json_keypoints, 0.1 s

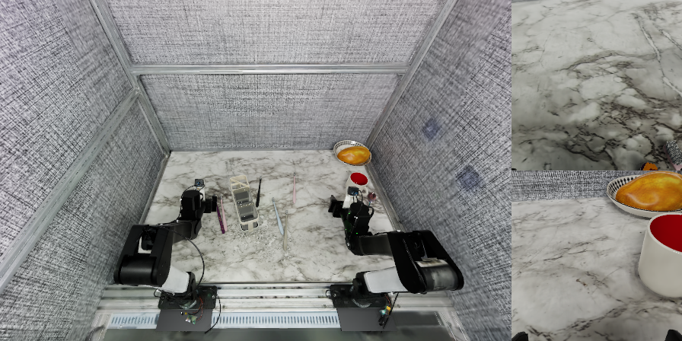R 352 -313 93, 94 -12 -31, -12 -99 0, 80. L 381 298 76, 86 2 -50, -2 -100 -8, 91. Camera -127 57 853, 65 0 -76, -1 -100 -1
{"right": {"points": [238.3, -298.8, 130.1, 357.5, -263.2, 92.9, 345.6, -362.1, 93.4]}, "left": {"points": [277.4, 295.3, 136.1, 379.9, 242.4, 71.3, 382.5, 353.4, 80.5]}}

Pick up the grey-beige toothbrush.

{"right": {"points": [223.2, -274.5, 152.2, 332.0, -252.2, 89.7, 316.7, -336.7, 92.0]}}
